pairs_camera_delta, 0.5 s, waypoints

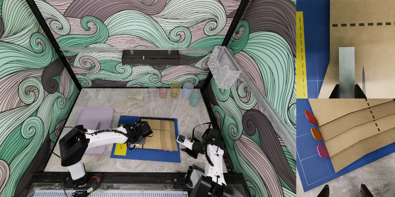R 215 290 800, -50 23 84, 42 -78 46, 41. L -63 258 860, 5 29 96, 100 6 -7, 18. Camera 887, 0 -65 -76

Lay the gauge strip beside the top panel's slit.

R: position x=+0 y=+0 z=+0 rotation rx=+0.0 ry=+0.0 rz=+0.0 grip=+1 | L: position x=+12 y=+11 z=+12 rotation rx=+0.9 ry=-1.5 rz=-0.9 grip=-6
